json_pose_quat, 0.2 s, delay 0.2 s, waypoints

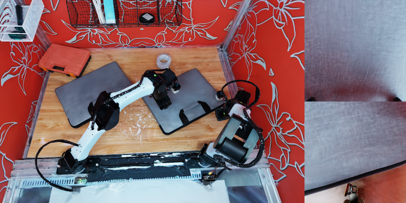R 237 -430 24, 37 -2 -93, 16 -98 9, 8. L 310 -117 48, 10 -20 -98, -90 -44 0, 76. Camera -155 -31 916, 48 -3 -88, -5 -100 1
{"right": {"position": [0.237, -0.430, 0.024], "rotation": [0.027, 0.978, 0.089, 0.188], "gripper": 0.008}, "left": {"position": [0.310, -0.117, 0.048], "rotation": [0.059, 0.842, -0.528, 0.095], "gripper": 0.076}}

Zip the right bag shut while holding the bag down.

{"right": {"position": [0.247, -0.453, 0.022], "rotation": [0.077, 0.975, 0.108, 0.179], "gripper": 0.000}, "left": {"position": [0.310, -0.111, 0.034], "rotation": [0.047, 0.844, -0.529, 0.079]}}
